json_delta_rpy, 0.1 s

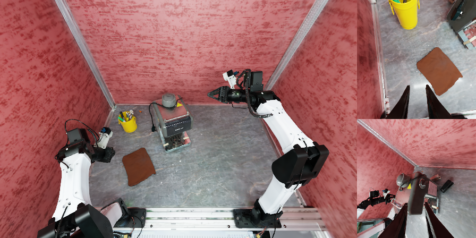R 470 -106 350, 45 81 -38, 48 -57 -66, 28. L 251 391 163, 47 -7 -88, -16 -99 -1, 28. Camera -53 59 798, 64 0 -77, 0 -100 1

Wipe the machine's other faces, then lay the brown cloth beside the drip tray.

{"done": true}
